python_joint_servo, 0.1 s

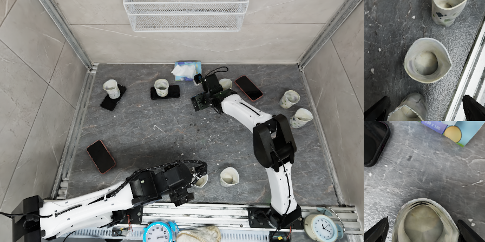R joints 29 133 103 -26 0 0, 511 -31 33, 49 26 -83, 47 -88 0, 79. L joints -67 69 45 -37 0 0, 115 38 105, 19 -44 -88, -92 -39 0, 91. Camera 23 36 842, 42 3 -91, 2 -100 -2
right.servo_j([0.501, 2.326, 1.792, -0.447, 0.006, -0.002])
right.gripper.move(0.079)
left.servo_j([-1.177, 1.207, 0.780, -0.645, -0.006, 0.004])
left.gripper.move(0.091)

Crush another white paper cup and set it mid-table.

right.servo_j([0.501, 2.323, 1.798, -0.456, 0.006, -0.002])
right.gripper.move(0.080)
left.servo_j([-1.183, 1.251, 0.785, -0.596, -0.007, 0.001])
